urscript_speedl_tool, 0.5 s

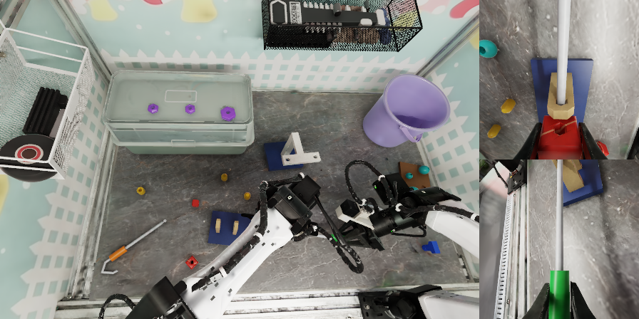R 324 664 62, -72 64 -28, 11 49 87, 19. L 109 645 86, 1 100 2, -10 2 -99, 32. Camera 750, 6 91 40, 100 -7 0

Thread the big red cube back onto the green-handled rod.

speedl(in_tool([-0.001, 0.000, 0.000, -0.01, -0.01, 0.02]), a=5) # right
rq_move(255) # right
speedl(in_tool([-0.002, 0.000, -0.003, 0.00, 0.00, 0.00]), a=5) # left
rq_move(255) # left
